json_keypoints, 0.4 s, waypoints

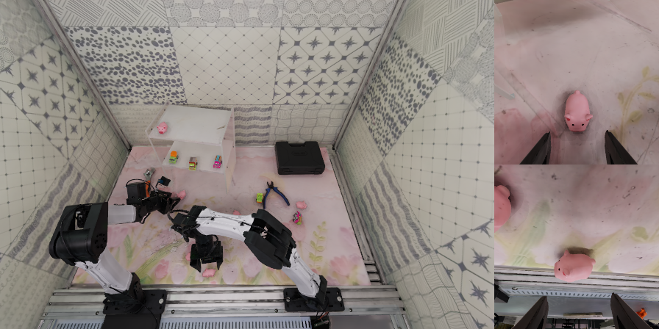R 96 59 64, -40 -4 -92, 11 -99 -1, 62. L 393 250 44, 63 -47 -61, -56 -83 6, 53. Camera -119 -69 903, 63 -1 -77, -1 -100 1
{"right": {"points": [143.2, 63.8, 174.0, 90.9, 99.7, 64.2, 100.3, 18.5, 63.6]}, "left": {"points": [317.2, 307.3, 117.1, 372.9, 220.2, 46.0, 413.8, 280.4, 41.8]}}

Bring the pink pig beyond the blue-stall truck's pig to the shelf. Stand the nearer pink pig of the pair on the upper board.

{"right": {"points": [141.0, 64.4, 177.3, 88.2, 99.0, 67.1, 99.3, 16.8, 67.2]}, "left": {"points": [319.9, 306.5, 125.7, 374.9, 214.3, 61.0, 419.4, 270.4, 58.6]}}
